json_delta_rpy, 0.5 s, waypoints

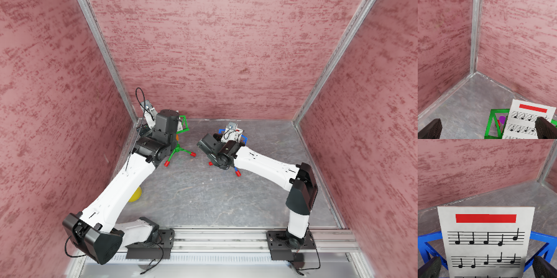R 373 -43 261, 85 -37 -37, -39 -92 1, 92. L 359 284 386, 83 48 -27, 53 -83 15, 91. Camera -120 75 863, 63 -2 -78, 0 -100 3

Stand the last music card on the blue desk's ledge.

{"right": {"position": {"x": -40.9, "y": 11.6, "z": 16.8}, "rotation": {"roll": -1.8, "pitch": 0.8, "yaw": -0.3}, "grip": 1.00}, "left": {"position": {"x": -32.4, "y": -13.7, "z": 19.7}, "rotation": {"roll": 0.2, "pitch": 0.2, "yaw": 0.9}, "grip": 1.00}}
